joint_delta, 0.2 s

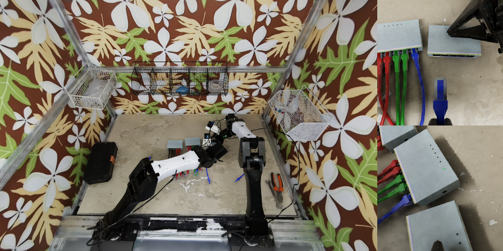R joints 3 144 119 -57 -46 -59, 499 -148 45, 5 73 -69, 92 -30 -26, 0. L joints -59 132 113 -43 -34 -49, 365 -116 115, 67 -5 -74, -4 -100 3, 6. Camera -97 -48 886, 65 4 -76, 4 -100 -2

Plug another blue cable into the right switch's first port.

R500496498502500500500 L507531453575493513494
